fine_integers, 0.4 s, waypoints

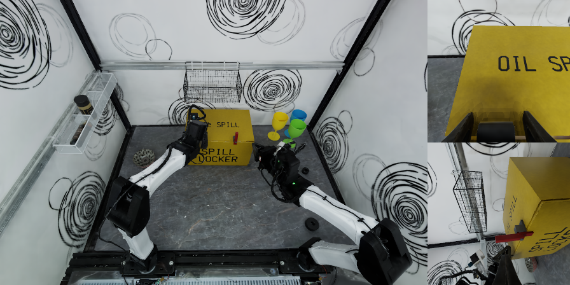R 378 -120 280, 91 38 -17, -15 -7 -99, 0. L 471 127 235, 83 -2 -56, -1 -100 1, 56. Camera -119 63 901, 64 -2 -77, -1 -100 1
37770,-11968,28026,-15160,10054,-8501,0,47122,12686,23475,27584,-100,14738,5602

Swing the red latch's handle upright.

37813,-11932,27977,-15294,10128,-8461,0,42597,13580,25264,27711,-258,14355,5610
